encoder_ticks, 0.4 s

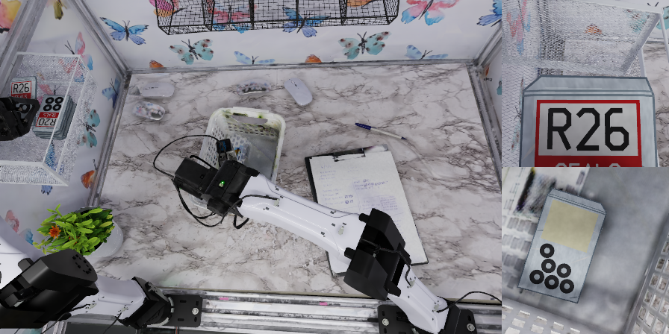R joints 65 131 125 -72 22 49, 263 112 143, 42 3 -91, 21 -97 6, 75. L joints 45 92 116 -70 36 27, 332 500 395, 81 -2 -59, 2 -100 6, 57. Camera 0 -5 854, 41 12 -90, 5 -99 -11
2790,3535,3472,1230,2300,2607,75,2560,3096,3368,1253,2462,2352,57

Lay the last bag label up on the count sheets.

2822,3576,3550,1212,2328,2700,75,2567,3086,3388,1267,2470,2361,46
